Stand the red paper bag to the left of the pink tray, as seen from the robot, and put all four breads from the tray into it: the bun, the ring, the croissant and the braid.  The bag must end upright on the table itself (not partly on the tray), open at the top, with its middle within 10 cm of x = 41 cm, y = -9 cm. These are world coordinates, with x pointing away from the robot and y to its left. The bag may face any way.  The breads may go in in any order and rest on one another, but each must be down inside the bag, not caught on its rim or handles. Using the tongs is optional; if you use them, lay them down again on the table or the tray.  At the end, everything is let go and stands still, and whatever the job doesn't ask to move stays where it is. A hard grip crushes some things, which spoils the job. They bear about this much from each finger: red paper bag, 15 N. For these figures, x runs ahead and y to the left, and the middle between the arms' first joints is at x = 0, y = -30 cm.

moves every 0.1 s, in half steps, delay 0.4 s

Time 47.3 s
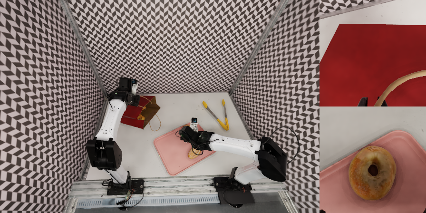C551 R554692350507572569600500490092 L464653388508578562597507479008

hold
hold
R491510527503496503500
R482520554504494505500
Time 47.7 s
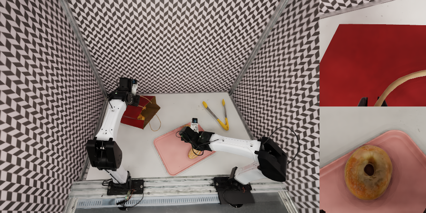C551 R554692349508572569599499490092 L464653388508578562597507479008

R475528571505490507500
R481546582502492506500
R481554582502492506500
R481542565502494506500
R481544547502494506500
R482546537500494506500
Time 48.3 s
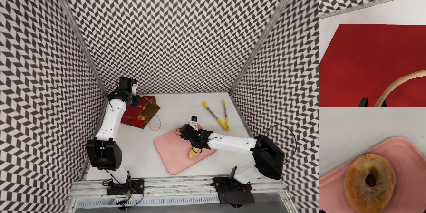C551 R554696357507570571600499490092 L464653388508578562597507479008

R485556529500494504500
R494568519496496501500
R496562512496494501500
R495550510496496501500
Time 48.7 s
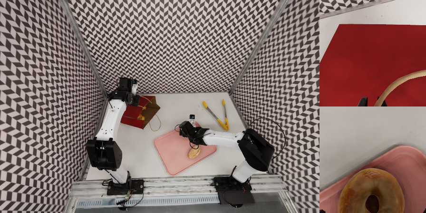C551 R554702363507570571600499490092 L464653388508578562597507479008

R493530511497496503495
R492520512498496505495
R493516509497496503493
R495516508497496503493
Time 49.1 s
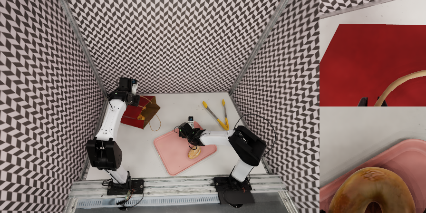C551 R554710365508571570600498491092 L464653388508578562597507479008

R496516508496496501493
R496516508496496501493
R496516506496498501493
R496512501498498501493
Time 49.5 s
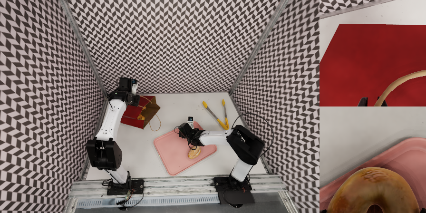C551 R554711365507571570600499491085 L464653388508578562597507479008

R496508501498498501493
R497506499498498501495
R497506497498498501495
R505510490492500496506
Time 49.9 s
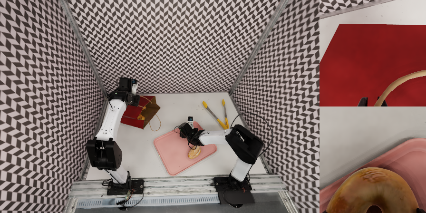C551 R554712366507571570600499492077 L464653388508578562597507479008

R513512482488500492500
R513482484488500492500
R512452485491500493500
R505406492497500497500
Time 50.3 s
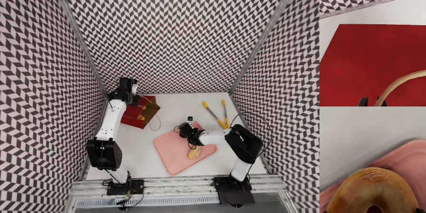C551 R554712366506571571600499492077 L464653388508578562597507479008

R498362501503500503500
R495374508508502505500
R500410504510502505500
R511460494
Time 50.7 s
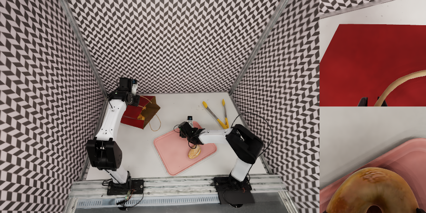C551 R554711365507574566600496493077 L464653388508578562597507479008

R515482490
R512480493
R509478497
R508478497
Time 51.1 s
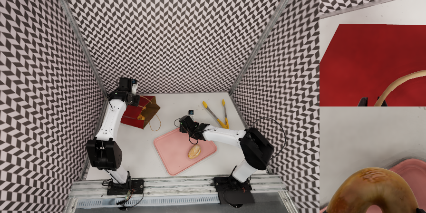C551 R552697367504572569600501493077 L464653388508578562597507479008

R506478500506504500500
R507486502
R505494502
hold
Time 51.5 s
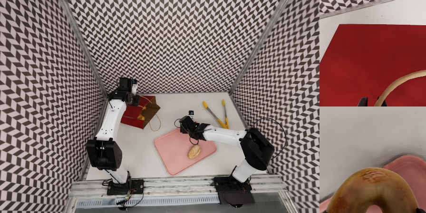C551 R553697366505573568600499494077 L464653388508578562597507479008

hold
hold
hold
hold
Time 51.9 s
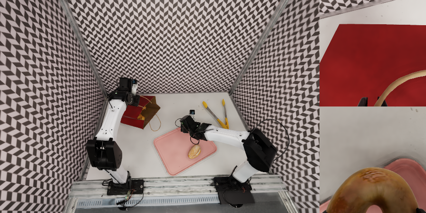C551 R554695366506572570600499492077 L464653388508578562597507479008

R471480498500484504500
R445458497500466506500
R421436495502452510500
R404418495503444514500
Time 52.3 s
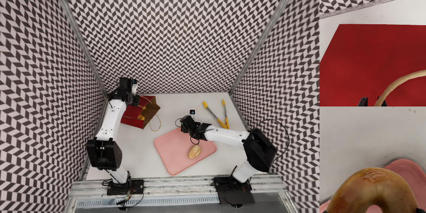C551 R554694366507571570600499492077 L464653388508578562597507479008

R398412495503440514500
R397418491502438512500
R398424489500436511500
R399424486500434511500
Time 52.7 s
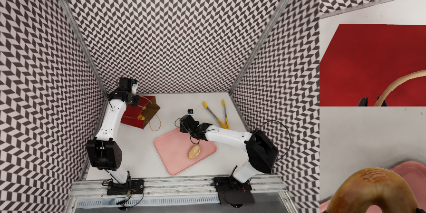C551 R547689366495571570600501506077 L464653388508578562597507479008

R397430487500436511500
R394440490502438510500
R411464490500448506500
R405488497498450505500
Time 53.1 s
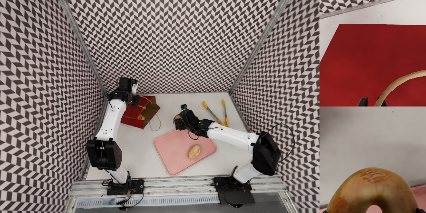C551 R534677366473569567595507531077 L464653388508578562597507479008

R400502501497452503500
R389500507498450505500
R387502512498454507500
R389504516498458505500
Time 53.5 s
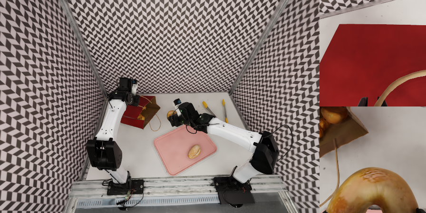C551 R523668366455566560585510552077 L464653388508578562597507479008

R399506516498462505500
R406512524497470503500
R415518529496478501500
R431516526496482501500
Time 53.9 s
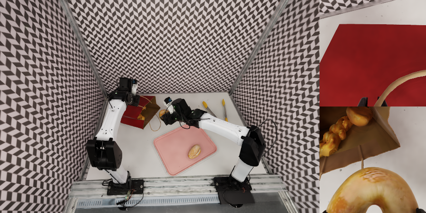C551 R510669370446566552576512564077 L464653388508578562597507479008

R438518523496486501500
R446516520496488501500
R444512523499488503500
R451514516499488503500
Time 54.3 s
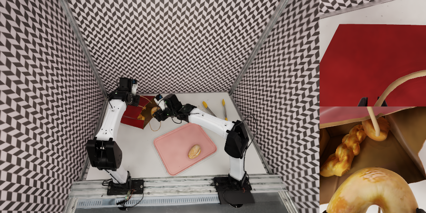C551 R497670377441566547570512570077 L464653388508578562597507479008

R459516511499488503500
R462516508497488503500
R463512505499488503500
R463510505500488504500
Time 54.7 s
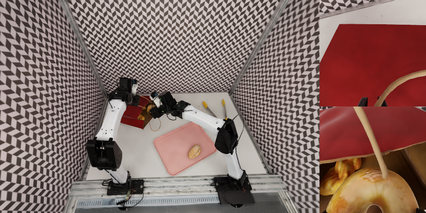C551 R491670382441566547569512571077 L464653388508578562597507479008

R465512504499490503500
R465512504499490503500
R465514504499490503500
R472516500499490503500
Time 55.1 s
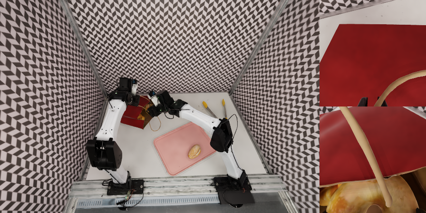C551 R488670384440565546569513571077 L464653388508578562597507479008

R478518498499490503500
R479516495499490503500
R479514495499490503500
R479514495499490503500
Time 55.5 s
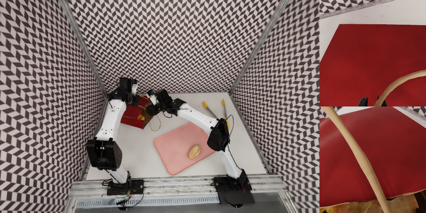C551 R486670386440565547569513571077 L464653388508578562597507479008

R479516495499490503500
R482512496499490503500
R484504497499492503500
R489494500501496504500
R494488500
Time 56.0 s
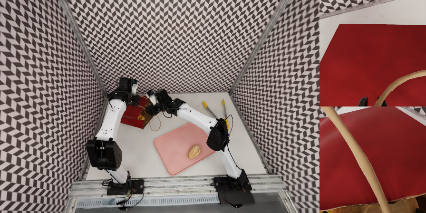C551 R486671386439565546568513572077 L464653388508578562597507479008

R500492500
R500494500
R501494502
R503494501
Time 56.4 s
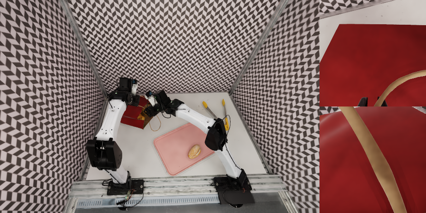C551 R484673385437565543565514574077 L464653388508578562597507479008

R502496499
R502496499
R502498499
hold
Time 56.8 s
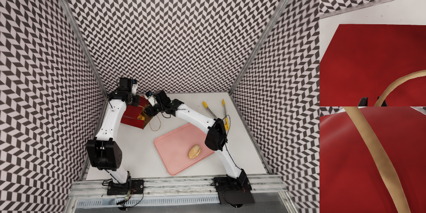C551 R483673385437565543565514574077 L464653388508578562597507479008

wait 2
R504498499
R504496499
R503494501
R502490499
R500490500
R500490500
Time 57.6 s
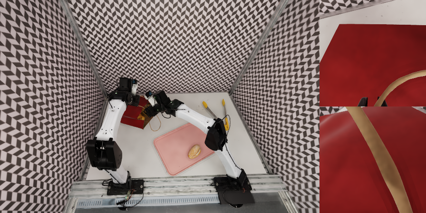C551 R483674385437565543565514574077 L464653388508578562597507479008

R500490500501500502517
R500490500501500502517
R500490500501500502511
R500490500
R500492500
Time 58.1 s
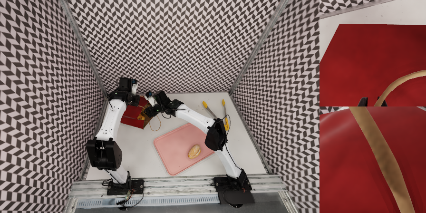C551 R483674385437565543565514574082 L464653388508578562597507479008

R501494502
hold
hold
R526488488501504502500
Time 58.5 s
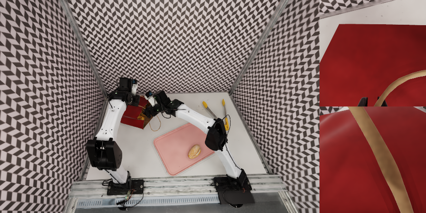C551 R483673385437565543565514574092 L464653388508578562597507479008

R551478477503506503500
R557478475503508503500
R559474476501514504500
R561488480499522503500
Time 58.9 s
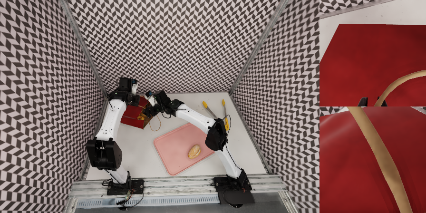C551 R484673385437565543565514574092 L464653388508578562597507479008

R573514473492528495500
R577528465488538492500
R574530458488544492500
R557528464489538493500
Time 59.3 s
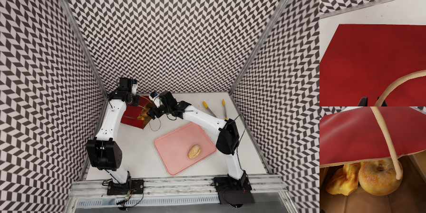C551 R492667378437563545567515573092 L464653388508578562597507479008

R556528460488540492500
R566532460488546490500
R561540464487540488500
R569540457484544487500
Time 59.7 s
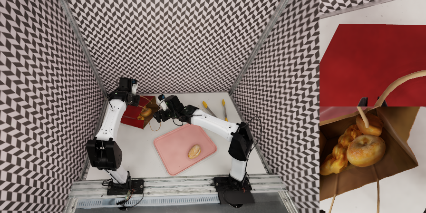C551 R503667371446567552578516561092 L464653388508578562597507479008

R575540455484548487500
R569542462486542486500
R573546454486544486500
R578548452486548486500
